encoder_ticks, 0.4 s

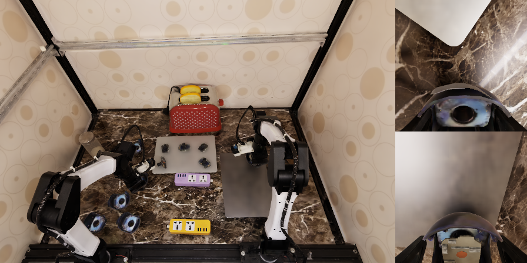R joints -3 116 88 -62 -1 -93, 379 -329 48, -1 1 -100, 100 -2 -1, 86. L joints -17 99 57 -41 6 41, 298 207 21, 8 -14 -99, -83 -55 1, 72. Camera -110 -72 903, 61 0 -79, -4 -100 -3
2016,3372,3048,1339,2038,993,86,1852,3176,2697,1586,2122,2513,72

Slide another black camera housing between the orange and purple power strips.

1984,3245,3006,1313,1885,1043,87,1809,3160,2678,1590,2119,2487,65
